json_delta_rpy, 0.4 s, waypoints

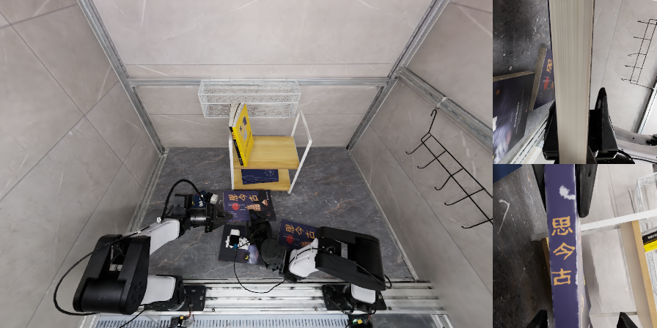R 253 46 124, 92 39 -8, 18 -22 96, 48. L 242 130 136, 12 -97 -22, 19 -20 96, 12. Camera -50 65 801, 65 0 -76, 0 -100 0

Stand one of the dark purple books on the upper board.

{"right": {"position": {"x": 6.3, "y": 3.0, "z": -8.6}, "rotation": {"roll": -2.0, "pitch": 0.1, "yaw": 0.4}, "grip": 0.50}, "left": {"position": {"x": -0.8, "y": -0.8, "z": -0.1}, "rotation": {"roll": -0.1, "pitch": -0.1, "yaw": 0.0}, "grip": 0.00}}
